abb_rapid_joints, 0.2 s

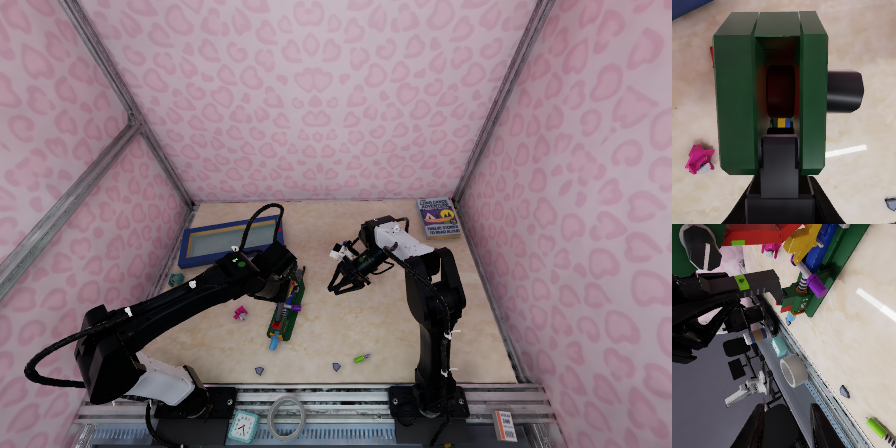R joints 19 114 86 -82 -59 -14, 257 -65 153, -44 76 -47, 10 -49 -87, 32. L joints -45 86 70 -57 -11 -32, 252 97 151, 33 -7 -94, -20 -98 0, 33. Camera -114 -80 884, 64 1 -77, 0 -100 -2
T_ROB_R: MoveAbsJ [18.6,113.9,86.4,-82.0,-59.3,-13.6], vmax, fine, tool0;
T_ROB_R: g_MoveTo 32.3;
T_ROB_L: MoveAbsJ [-45.3,85.6,70.1,-56.9,-11.1,-31.6], vmax, fine, tool0;
T_ROB_L: g_MoveTo 32.8;

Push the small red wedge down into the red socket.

T_ROB_R: g_MoveTo 33.2;
T_ROB_L: MoveAbsJ [-45.6,85.1,71.4,-58.7,-11.2,-32.0], vmax, fine, tool0;
T_ROB_L: g_MoveTo 32.4;
